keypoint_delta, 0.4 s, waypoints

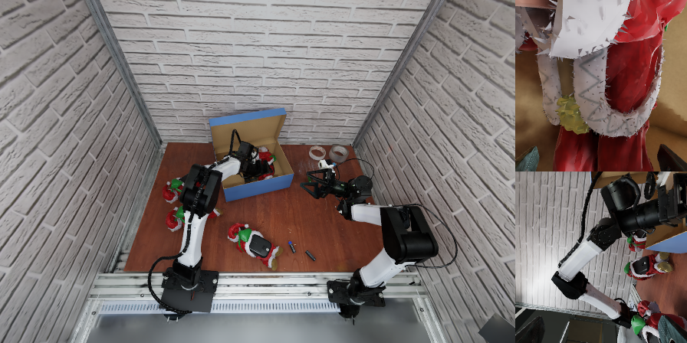R 214 641 455, -97 -7 23, -4 99 13, 92. L 59 819 612, 62 74 28, 77 -64 -1, 93. Camera 886, 3 79 61, 100 -4 0

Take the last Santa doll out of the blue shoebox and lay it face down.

R500500500500496499500505501 L508507504503496503498504500
